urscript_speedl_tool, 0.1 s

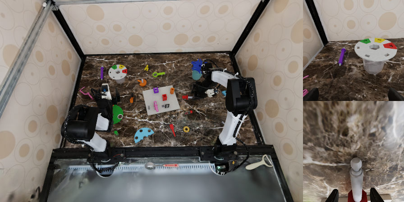R 252 895 513, -35 94 0, -2 -1 -100, 45. L -277 803 502, -16 16 97, 98 13 14, 93. Camera 923, -2 88 47, 100 2 0

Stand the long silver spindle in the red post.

speedl(in_tool([0.003, -0.002, 0.023, 0.00, 0.00, 0.00]), a=5) # right
rq_move(135) # right
speedl(in_tool([0.000, 0.000, 0.000, 0.00, 0.00, 0.00]), a=5) # left
rq_move(0) # left
